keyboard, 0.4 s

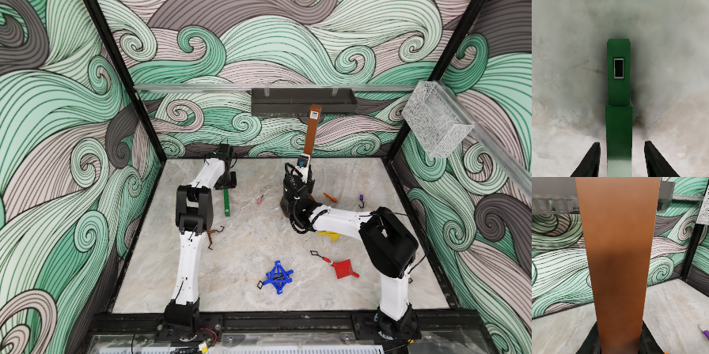R 146 637 600, 36 1 93, 93 0 -36, 28. L -175 856 675, -5 97 25, 99 1 15, 42. Camera 876, 0 76 65, 100 -1 0

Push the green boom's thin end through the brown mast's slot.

R> r1 s1 x28 L> x1
